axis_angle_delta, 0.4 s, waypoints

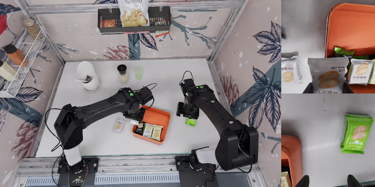R 222 -263 106, 1 0 -100, -24 -97 0, 54. L 223 1 101, 7 -4 -100, -30 -95 2, 39. Camera -91 -34 866, 52 1 -85, -2 -100 -2

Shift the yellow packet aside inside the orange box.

right position: -5.2 12.4 -0.3; rotation: -0.33 0.71 0.63 0.7; gripper: 5.3
left position: -4.6 11.1 0.3; rotation: 0.11 -0.92 -0.39 3.0; gripper: 3.6
